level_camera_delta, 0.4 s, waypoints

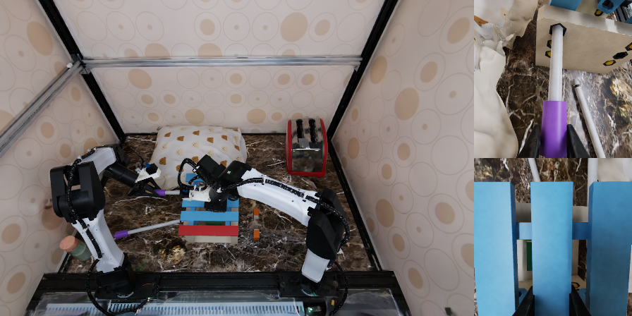R -90 687 376, -34 92 20, 1 -21 98, 32. L -318 757 461, 73 67 -12, 1 -18 -98, 25. Camera 866, 0 76 64, 100 0 0

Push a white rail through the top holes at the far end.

R501500500500500500490 L531495498500501494498
